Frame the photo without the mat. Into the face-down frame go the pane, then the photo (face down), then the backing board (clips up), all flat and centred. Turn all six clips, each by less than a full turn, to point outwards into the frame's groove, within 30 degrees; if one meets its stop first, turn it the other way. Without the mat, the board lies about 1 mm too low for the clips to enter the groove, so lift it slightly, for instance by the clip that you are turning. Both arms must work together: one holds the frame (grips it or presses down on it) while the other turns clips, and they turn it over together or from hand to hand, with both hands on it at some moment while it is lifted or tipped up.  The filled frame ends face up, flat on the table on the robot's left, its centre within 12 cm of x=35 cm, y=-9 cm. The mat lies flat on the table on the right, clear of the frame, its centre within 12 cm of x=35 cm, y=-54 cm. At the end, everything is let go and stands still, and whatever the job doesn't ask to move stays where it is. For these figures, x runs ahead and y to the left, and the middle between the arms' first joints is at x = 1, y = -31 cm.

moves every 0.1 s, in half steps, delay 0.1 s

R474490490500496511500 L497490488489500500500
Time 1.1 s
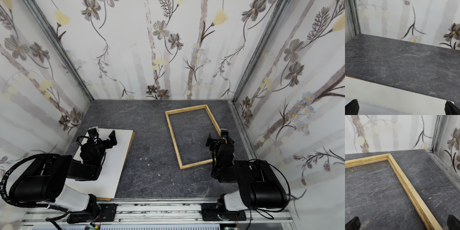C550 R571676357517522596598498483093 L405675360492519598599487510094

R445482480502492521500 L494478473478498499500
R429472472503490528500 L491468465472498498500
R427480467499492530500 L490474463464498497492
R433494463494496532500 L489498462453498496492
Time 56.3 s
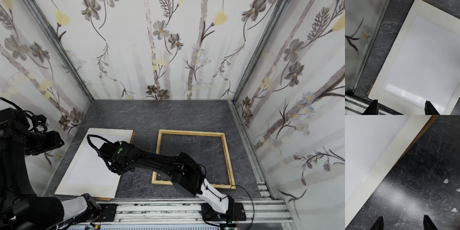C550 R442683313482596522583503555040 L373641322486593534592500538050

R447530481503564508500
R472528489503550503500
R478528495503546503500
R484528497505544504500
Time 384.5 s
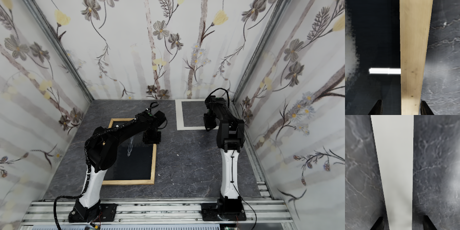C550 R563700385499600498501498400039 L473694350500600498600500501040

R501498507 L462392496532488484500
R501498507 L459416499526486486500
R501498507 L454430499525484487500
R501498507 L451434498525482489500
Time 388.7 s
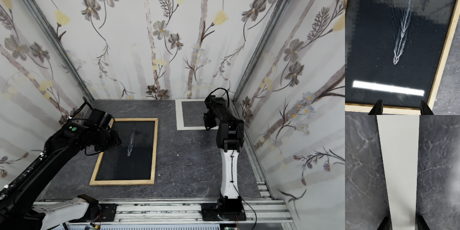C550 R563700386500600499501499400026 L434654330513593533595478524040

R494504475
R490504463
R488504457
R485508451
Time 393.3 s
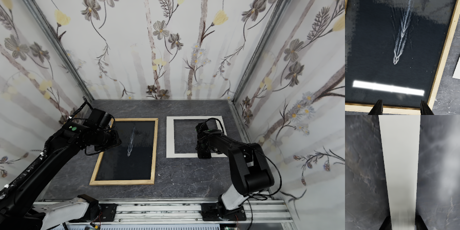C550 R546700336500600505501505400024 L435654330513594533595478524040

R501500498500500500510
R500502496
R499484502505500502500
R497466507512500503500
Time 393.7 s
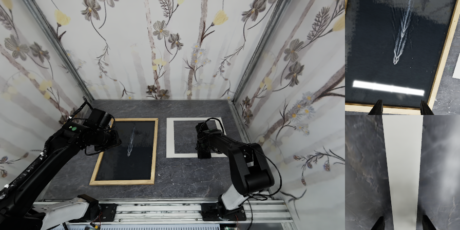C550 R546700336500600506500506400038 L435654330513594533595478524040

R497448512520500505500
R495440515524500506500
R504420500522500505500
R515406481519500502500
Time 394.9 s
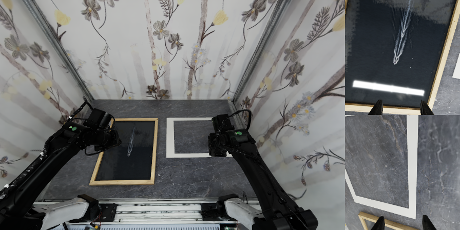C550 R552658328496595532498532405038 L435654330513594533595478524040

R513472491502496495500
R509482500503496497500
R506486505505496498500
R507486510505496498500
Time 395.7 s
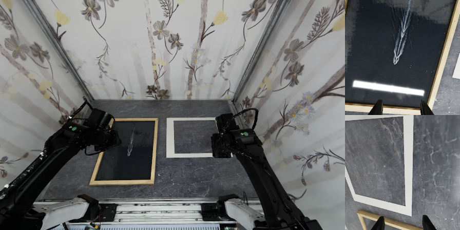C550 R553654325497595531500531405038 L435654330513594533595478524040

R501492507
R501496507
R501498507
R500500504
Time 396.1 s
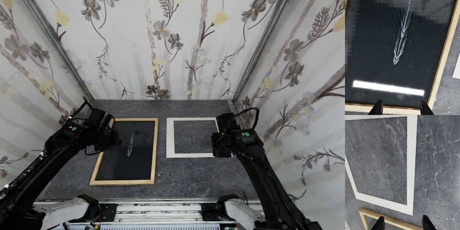C550 R553653326497594533501533406038 L435654330513594533595478524040

hold
hold
hold
hold
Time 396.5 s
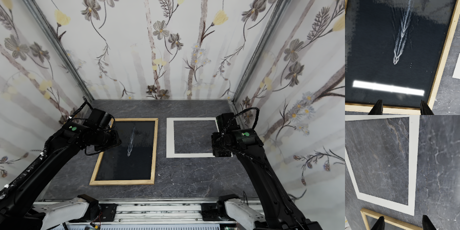C550 R554653326497594534501534406038 L435654330513594533595478524040

hold
hold
hold
hold
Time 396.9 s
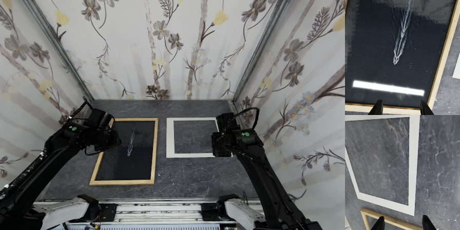C550 R554653326497594534501534406038 L435654330513594533595478524040

hold
hold
hold
hold
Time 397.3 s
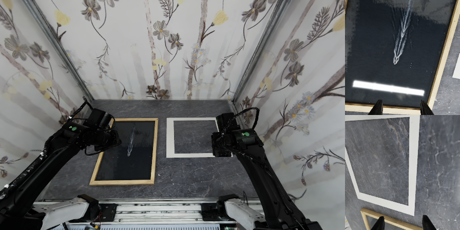C550 R554653326497594534501534406038 L435654330513594533595478524040

hold
hold
hold
hold
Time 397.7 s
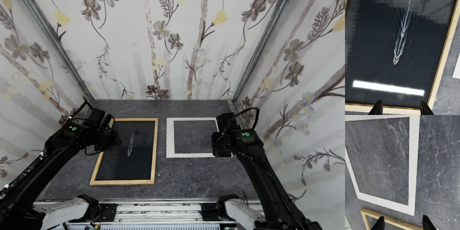C550 R554653326497594534501534406038 L435654330513594533595478524040

done
